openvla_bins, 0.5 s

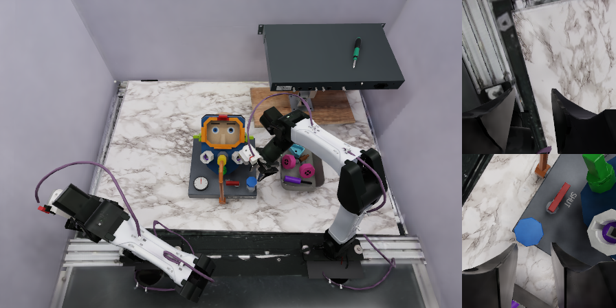R 84 65 907, -61 68 42, -55 -74 40, 39. L -380 183 788, -57 11 81, 26 -92 31, 44. Camera 956, 1 -49 -87

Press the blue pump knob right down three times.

128 131 133 128 128 128 111 128 128 128 128 128 128 124
